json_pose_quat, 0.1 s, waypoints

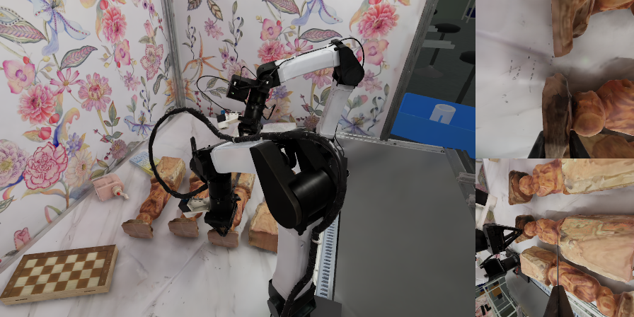R 246 -108 173, 4 64 -77, 1 -77 -64, 1. L 221 145 73, -2 -1 -100, 12 -99 0, 24. Camera 11 595 675, 28 -75 -59, -94 -34 -1
{"right": {"position": [0.246, -0.108, 0.173], "rotation": [0.342, -0.939, 0.001, -0.022], "gripper": 0.001}, "left": {"position": [0.221, 0.145, 0.073], "rotation": [0.003, 0.998, 0.061, -0.008], "gripper": 0.024}}

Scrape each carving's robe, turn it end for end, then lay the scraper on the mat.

{"right": {"position": [0.232, -0.123, 0.180], "rotation": [0.336, -0.941, 0.011, -0.040], "gripper": 0.000}, "left": {"gripper": 0.000}}
